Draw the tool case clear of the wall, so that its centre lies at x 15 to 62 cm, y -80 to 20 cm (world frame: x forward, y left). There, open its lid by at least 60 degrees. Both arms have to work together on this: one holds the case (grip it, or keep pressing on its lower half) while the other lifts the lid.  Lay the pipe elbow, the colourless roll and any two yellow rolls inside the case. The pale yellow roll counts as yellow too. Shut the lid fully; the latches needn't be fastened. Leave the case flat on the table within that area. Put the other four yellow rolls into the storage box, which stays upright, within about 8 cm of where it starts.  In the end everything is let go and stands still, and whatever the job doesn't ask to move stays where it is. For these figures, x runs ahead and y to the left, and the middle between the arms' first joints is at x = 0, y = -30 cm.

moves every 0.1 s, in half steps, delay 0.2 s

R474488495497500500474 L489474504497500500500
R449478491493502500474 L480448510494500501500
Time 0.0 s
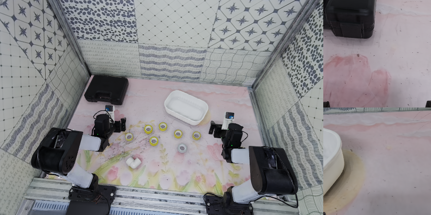C555 R581704368507544589600502491093 L438710377511552585599494491093

R430464487492504501486 L464438521493500502500
R428452488492508501500 L459438527495504504500
R438454488490512503500 L458472519486506505500
R441462485486514502500 L462490511481508505500
R442472481484516501500 L463486515482510504500
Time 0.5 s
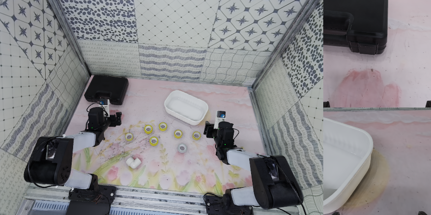C555 R566698366503548588600502495067 L431701381508555583600495494093

R440474480484516501500 L464478521485510503500
R440478480484516501500 L463478519486510502500
R440478480487516500500 L464486518485510503500
R439482481487518500500 L463490515483508502500
R437492480486518499500 L464488518483508502500
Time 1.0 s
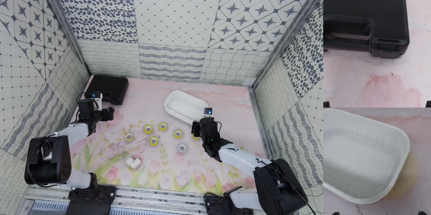C555 R550694363504556583600503494067 L421696385508562578600496493093

R439500481484518498500 L463484519483508502500
R440502480484516498500 L461482518485510503500
R440500480486516499500 L462484517485510503500
R437498480487516498500 L462486514483508502500
R436498479487516498500 L462486517484508501500
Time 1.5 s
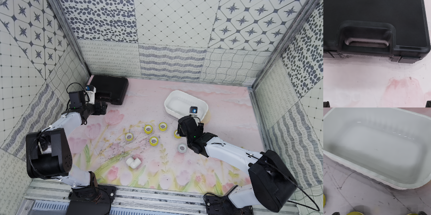C555 R532693359506563577600502491067 L412693390507568573600498492093

R436498479487514498500 L461484515484508501500
R437498480487514498500 L461484515484508501500
R439498478488514496500 L461484515484508501500
R436498479488514496500 L462484517484508501500
R437498477488514496500 L462484514484508501500
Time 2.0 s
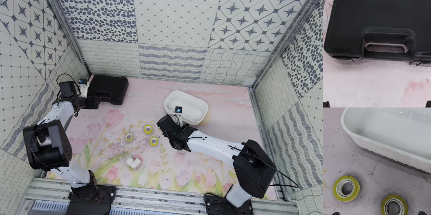C555 R515693357507570571599503487067 L403689395507574567600499491093

R440498477486514495500 L462486514484508501500
R440498477488512493500 L460486513484508501500
R441498475488512493500 L462492517483508499500
R442500474486510492500 L464498518483506499500
R469502479489510492500 L480504510486506499500
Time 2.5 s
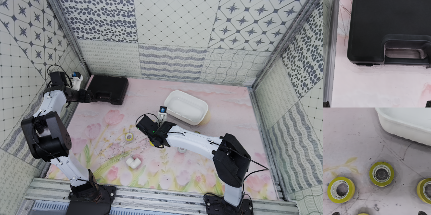C555 R497693354508575565599504484067 L393685400506579561599501489093

R475502481489508492500 L492516507490506497500
R479504479489508492500 L498522506491504498500
R469502481490506493500 L496522515494504498500
R477504480492504494500 L495514516
R487510485492502491500 L496504512
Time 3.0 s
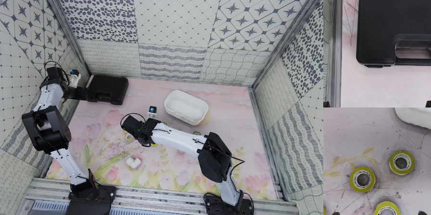C555 R486693352510579561598503480067 L390688402507583555599500488093

R493512490493502492500 L500496507
R491512496493502492500 L499494504
R492512494495502494500 L499494504
R489510494495502494500 L499496504
R490508493496502495500
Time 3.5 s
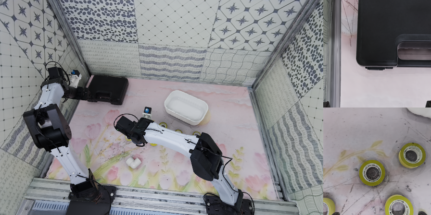C555 R483695352512580558598501479067 L390689404507583555599500487093

R489508494495502496500
R495508494496502495500
R500506493496502495500
R503504492498500493500
R504502491498500493500
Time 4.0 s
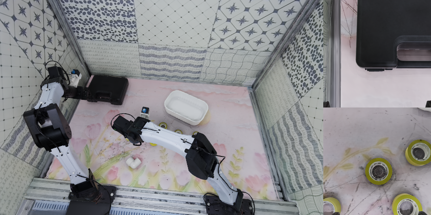C555 R480696352512581557598501478067 L390689404508583555599499486093

R503500492498500493500
R503500492
R504502495
R505502496
R504500501
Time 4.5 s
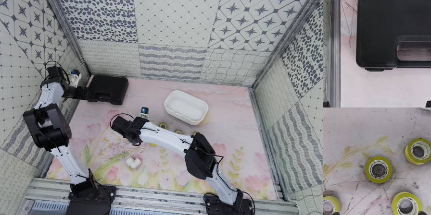C555 R480696351513582556598500478067 L390689404508583555599499486093

R502498501
hold
hold
hold
hold
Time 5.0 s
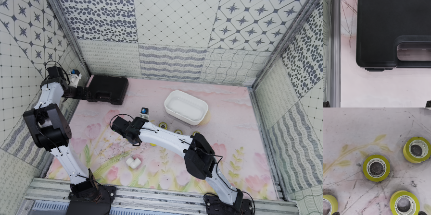C555 R480696351514582556598498478067 L390689404508583555599499486093

R493518522 L502520511
R489540542499500502500 L503540522
R494560554497498500500 L505558534
R503570555494498501500 L510566540
R509570554495496504500 L511562541
R508574549495494504500 L513558545
R509574537495494504500 L513552545
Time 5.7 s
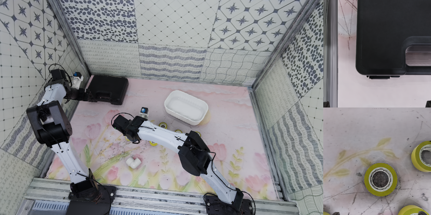C555 R480705359515582555597498477067 L389699408509584553599498486093

R507570530495494504500 L510546546505500504500
R507556520498494503500 L507532540506498505500
R506542515499494504500 L506518535506498505500
R503530510498494503500 L505506524506498505500
R500518507498496503500 L504498518505498504500
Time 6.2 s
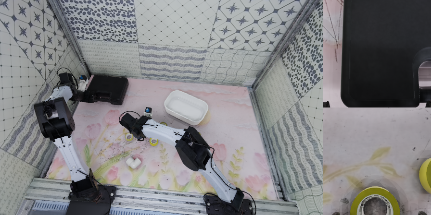C555 R484716364515583554597497477067 L391709414510584553599497485093

R497508508499496504488 L504500511
R499508504498496503488 L506502509
R500508503498496503494 L506502509
R502510501 L506504509
R503508500 L505502506
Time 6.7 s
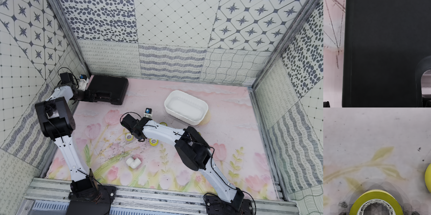C555 R483717364513583554598498479056 L390709415510583555599498486093

L502502504
R500496503499500502476
R499494502499500502476
R499492502502500501484
R497492500502500501484
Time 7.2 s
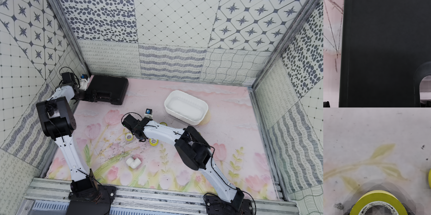C555 R483719364513584553598498480048 L391709416508583555599499486093

R500494500502500501484
R499464502
R500442500
R500424500
R496426502
R498426503
R500434500
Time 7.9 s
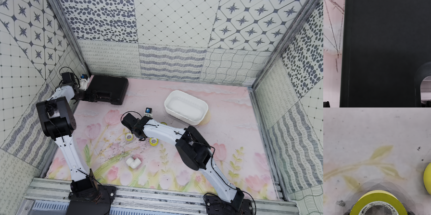C555 R483715364513584553598497480048 L391709416508583555599499486093

R503438500
R503440500
R503442500
R501444498
R500446500
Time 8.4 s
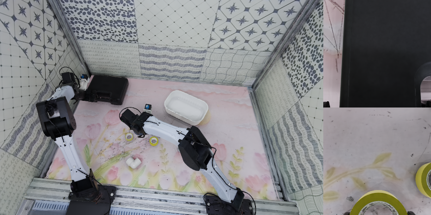C555 R483709365513584552598497480048 L391709416508583555599499486093

R499446502
R500448503
R502456501
R503464500
R500464500
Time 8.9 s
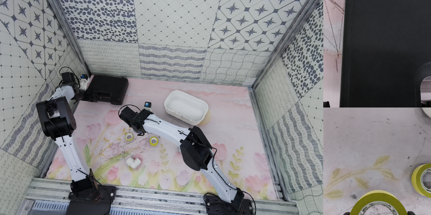C555 R483705365513584552598497480048 L391709416508583555599499486093

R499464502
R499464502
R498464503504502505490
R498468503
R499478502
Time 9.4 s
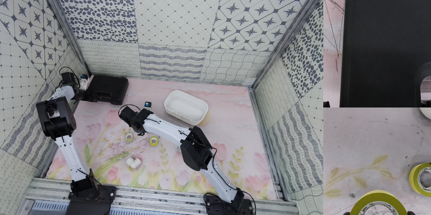C555 R483704364513584552598497480048 L391709416508583555599499486093

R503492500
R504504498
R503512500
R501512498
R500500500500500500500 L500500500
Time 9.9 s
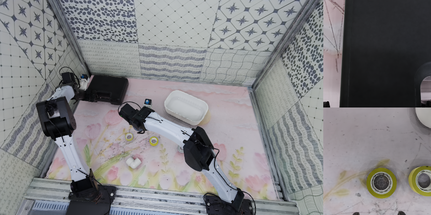C555 R483699365512584554598499480032 L391709416508583555599499486093

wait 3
R497526510500504500535
R494550518498508499535
R497576528500510497519
R502600534498510496500
R512606534499508494500
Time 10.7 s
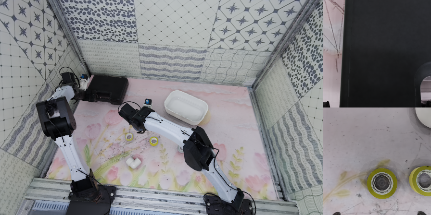C555 R482701366511584554598501478066 L391709416508583555599499486093

R515598534500504497500
R516582525
R511572518
R504558511
R498544506
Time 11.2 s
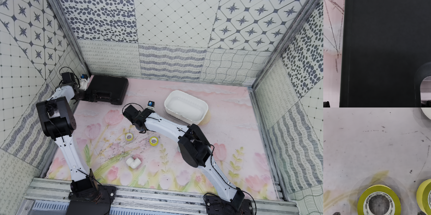C555 R486713371515584553596500473066 L391709417508583555599499486093

R496538502498496496489
R498540499496498495489
R501540498495498494494
R502536497495498494500
R501524498
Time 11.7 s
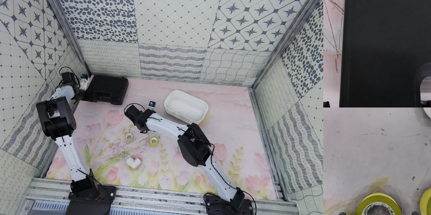C555 R486715373514583553596501473056 L391709417508583555599499486093

R498506499
R497498500502500501476
R499498502502500501476
R500498500502500501484
R500498500500500500484
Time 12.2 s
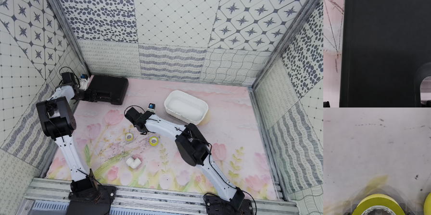C555 R486719372516584552597498474048 L391709417508583555599499486093

R501498498500500500485
R501462498
R501426498
R501390498
R499366502
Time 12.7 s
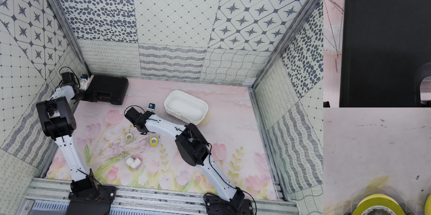C555 R486717372516584552597497474048 L391709416508583555599499486093

R504396495
R510434490
R517470485496500495490
R511476488
R506474492
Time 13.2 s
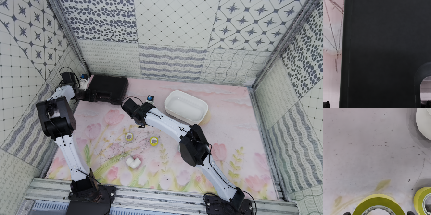C555 R485704374515584552597498474048 L391709416508583555599499486093

R504472495
R501472498
R498472499
R496474502
R496480502
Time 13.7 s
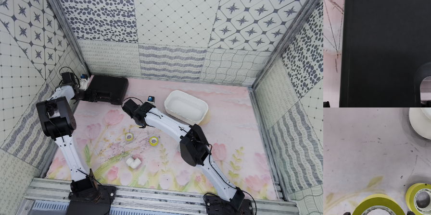C555 R487703372517584551597496474048 L391709416508583555599499486093

R496490502
hold
hold
hold
hold
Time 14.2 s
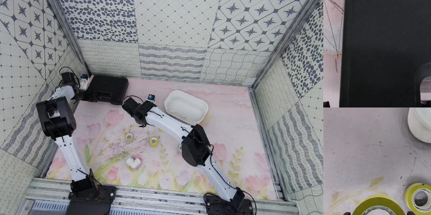C555 R486701372516584552597498474048 L391709416508583555599499486093

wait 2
R517484518504502498508 L500500500500500500495
R533466535507502498500 L500500500500500500495
R550450550510504497500 L500500500502500501495
R562438557511504496500 L497500500502500501495
R568430562512504497500 L497500500502500501495
R565432557512502494500 L497500500502500501495
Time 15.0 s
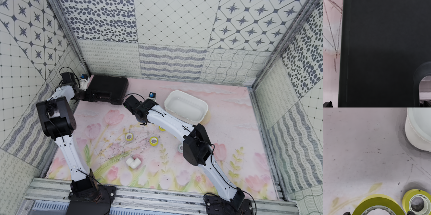C555 R490696377516582555596499473048 L391709416509583555599499486086

R563442556509502494500 L499500502502500501495
R562452557509502494500 L499500502502500501495
R561464552508500493500 L499500502502500501495
R566482555505500494500 L499500502502500501495
R566492562502500497500 L497500500500500503495
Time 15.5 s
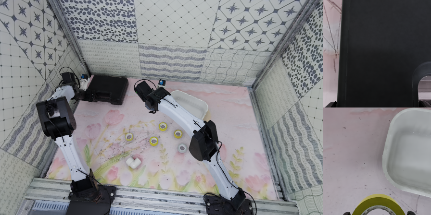C555 R502685389519578560595500470048 L392709416509583555599498486077

R558504562 L499500502500500503495
R556522562498500499500 L497500500500500503495
R546540562496500502500 L497500500500498503495
R538554559495498504500 L496500499500498503495
R534576561490498503500 L497500500500498503508
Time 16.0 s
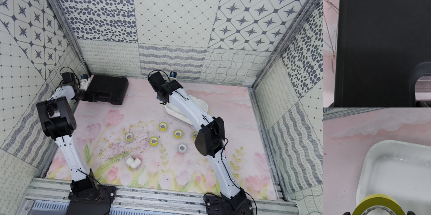C555 R516682399523576561594499466048 L392709416510583555599498485074

R537594561488496503500 L494500501
R535596559488498503500 L496500499
R528606546485496503500 L494500501
R515612539486496505500 L496500499
R507612530486496505500 L496498499
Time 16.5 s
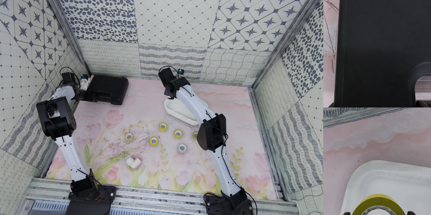C555 R526690409524578558593499464048 L392709417510583556599498486074

R498622519486494505500 L494498501
R494632511485494506500 L496500499
R496628505485496506500 L496500499
R497616500488496506500 L496500499
R502604497492498504500 L496500499
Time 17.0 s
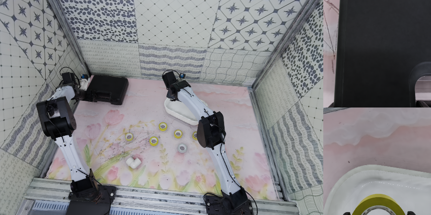C555 R526704412522581554594498465048 L392709417510583556599498486074

R505586496492498504500 L496500499
R502556501496498505500 L496500499
R500530510501498506514 L496500499
R501528508499498504510
R503530502496498502505
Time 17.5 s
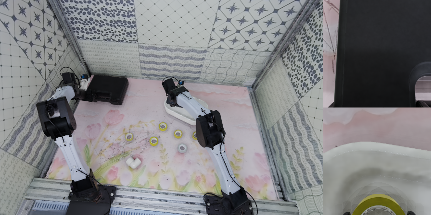C555 R526714411521583552594498465052 L392709417509583556599498486074

R504530501
R504530498
R502530497
R501526496
R500492497498500499500 L505498494
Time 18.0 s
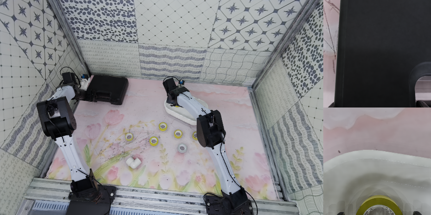C555 R527715412519583552594500466058 L392709417508583556599499486074

R501458496501500498500 L508496489
R501426496505500496500 L513494482
R501422498505500496500 L513494482
R498396499511498498500 L517494478500500497500
R498378493514496498500 L522492471498500496500
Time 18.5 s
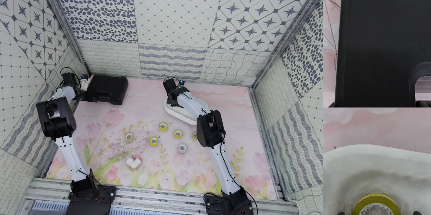C555 R527714411520584551594498466058 L392709416506582556599500488074

R495362486517494498500 L527492465498498496500
R478368463520484500500 L537492458498494496500
R463390439522474501500 L546492452498488496500
R460420437519472502500 L548492456498490496500
R446428449525466507534 L550492458499488494500
